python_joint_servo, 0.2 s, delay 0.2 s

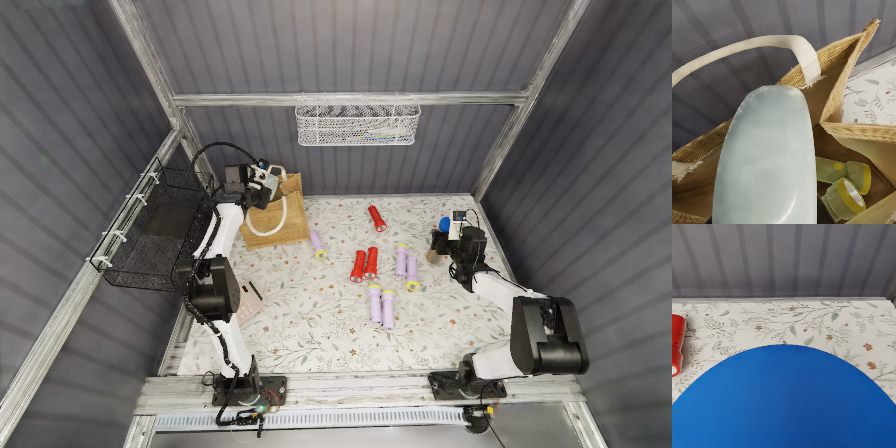R joints -3 83 38 22 0 -1, 428 -317 158, 92 -3 -40, -3 -100 0, 71. L joints 2 112 102 -28 10 25, 563 299 238, 79 -14 -60, -34 -91 -24, 38. Camera -120 57 903, 62 -1 -78, -2 -100 -1
right.servo_j([-0.049, 1.456, 0.672, 0.384, 0.000, -0.009])
right.gripper.move(0.071)
left.servo_j([0.041, 1.954, 1.781, -0.481, 0.170, 0.431])
left.gripper.move(0.038)

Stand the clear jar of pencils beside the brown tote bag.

right.servo_j([-0.048, 1.470, 0.666, 0.408, 0.003, -0.008])
right.gripper.move(0.022)
left.servo_j([0.040, 1.910, 1.769, -0.442, 0.168, 0.435])
left.gripper.move(0.060)
